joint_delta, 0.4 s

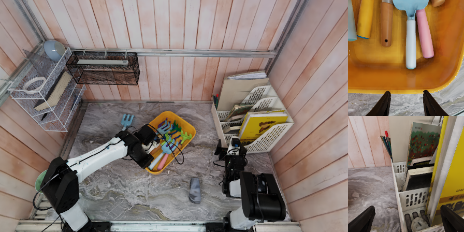R joints -4 91 12 71 4 0, 368 -344 126, 98 -15 -15, -15 -99 1, 89. L joints -40 102 79 -58 0 1, 279 72 105, 12 -10 -99, -66 -75 -1, 44. Camera -82 -72 933, 61 1 -79, 1 -100 0

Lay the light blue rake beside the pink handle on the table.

L492594453623499477501
